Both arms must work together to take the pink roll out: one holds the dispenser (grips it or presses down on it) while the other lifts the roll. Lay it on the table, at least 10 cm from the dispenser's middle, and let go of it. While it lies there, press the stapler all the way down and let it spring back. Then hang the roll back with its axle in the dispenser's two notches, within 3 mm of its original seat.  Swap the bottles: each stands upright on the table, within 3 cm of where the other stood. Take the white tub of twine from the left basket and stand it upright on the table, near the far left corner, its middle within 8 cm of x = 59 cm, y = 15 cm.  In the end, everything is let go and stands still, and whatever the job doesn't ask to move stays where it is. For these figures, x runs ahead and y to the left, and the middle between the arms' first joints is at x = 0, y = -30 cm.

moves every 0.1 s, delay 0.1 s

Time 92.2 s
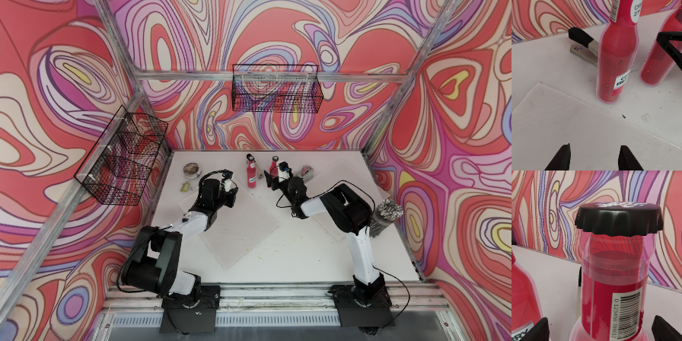C550 R521694407452506587588499548078 L479690379536549579591500459036

R501511500497500498500
R501502500
R501498500
R500497500
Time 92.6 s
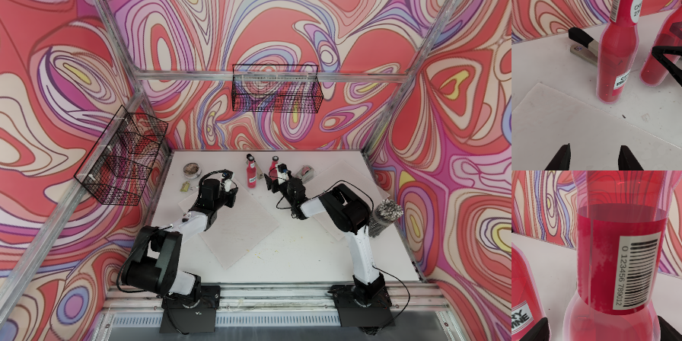C550 R522696407452509587588499548078 L479690379536549579591500459036

R500497501
R500497501
R500497501
R500497501
R500497501
R500497501
R500497501
R502497497
R504497493
R509496483
R513494476
R516485471
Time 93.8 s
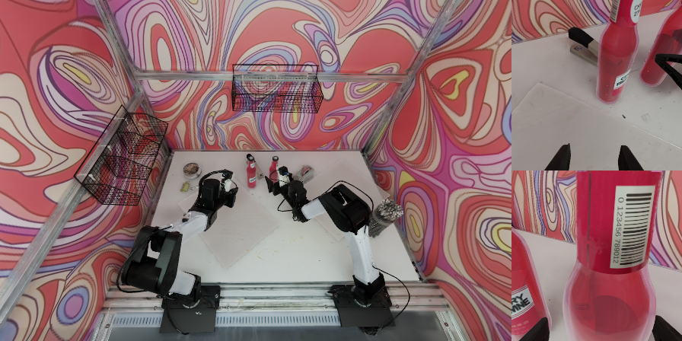C550 R525702403452514587588499548078 L479690379536549579591500459036

R515471470505500503500
R514464471507500504500
R512466471507500504500
R509472477506500504500
